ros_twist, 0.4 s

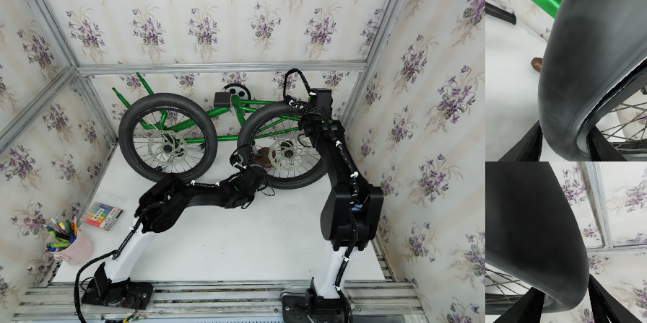R 555 -294 328, 90 -15 -42, 31 -45 84, 59. L 471 -89 90, 92 -9 -39, 19 -77 61, 55. Camera -156 -99 840, 67 5 -74, 8 -100 0

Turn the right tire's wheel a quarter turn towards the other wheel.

right_twist: {linear: {x: 0.000, y: 0.000, z: 0.001}, angular: {x: 0.00, y: 0.00, z: 0.00}}
right_gripper: {position: 0.075}
left_twist: {linear: {x: -0.001, y: -0.001, z: 0.004}, angular: {x: 0.00, y: -0.01, z: 0.02}}
left_gripper: {position: 0.075}
